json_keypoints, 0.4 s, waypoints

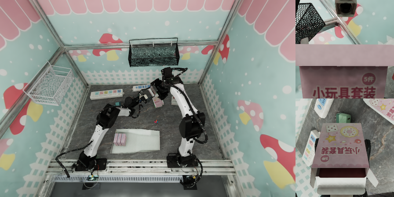R 417 -148 248, 42 45 -79, -60 -52 -61, 92. L 468 -120 181, 35 -86 36, -60 -51 -62, 65. Camera -152 -93 922, 60 0 -80, -3 -100 -2
{"right": {"points": [367.2, -201.4, 343.2, 450.6, -118.7, 282.0, 383.6, -177.0, 214.1]}, "left": {"points": [425.6, -16.4, 137.4, 442.2, -141.3, 155.0, 493.4, -98.4, 207.2]}}

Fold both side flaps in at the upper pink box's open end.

{"right": {"points": [377.2, -199.2, 331.7, 460.7, -116.5, 270.4, 392.8, -175.2, 202.2]}, "left": {"points": [425.7, -16.4, 137.3, 443.5, -140.3, 156.2, 492.2, -99.5, 205.8]}}
